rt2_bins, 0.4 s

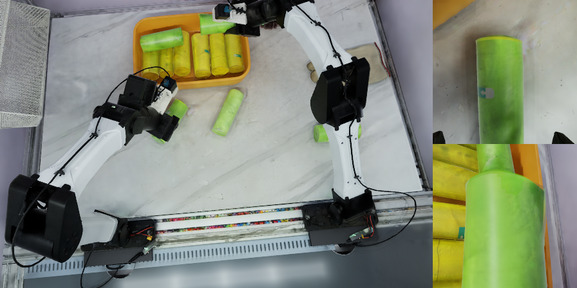R 548 -46 147, 31 68 -66, 91 -1 42, 40. L 299 157 84, 33 -26 -91, -59 -80 1, 77. Camera -45 31 909, 30 -2 -95, -9 -100 -1

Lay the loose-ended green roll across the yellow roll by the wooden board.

0 137 130 101 129 129 125 255 133 125 101 128 126 131 45
